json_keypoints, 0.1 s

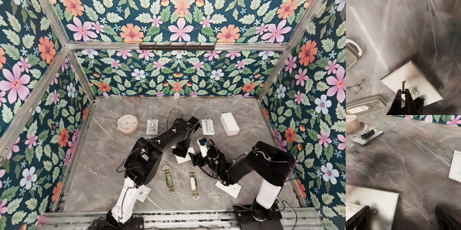R 321 -89 38, 80 36 -48, 40 -92 -1, 91. L 299 7 59, -2 1 -100, 90 -43 -2, 5. Camera -108 106 923, 61 -8 -79, -11 -99 2
{"right": {"points": [224.8, -131.8, 95.4, 298.5, -38.0, 38.2, 343.2, -139.9, 36.9]}, "left": {"points": [300.8, 6.2, 179.0, 309.8, 2.2, 58.7, 287.4, 12.8, 59.3]}}

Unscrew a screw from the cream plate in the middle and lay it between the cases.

{"right": {"points": [226.4, -130.3, 100.5, 302.4, -33.9, 51.1, 348.0, -135.6, 48.6]}, "left": {"points": [299.2, 6.6, 187.3, 308.0, 2.0, 67.3, 289.9, 10.5, 67.3]}}
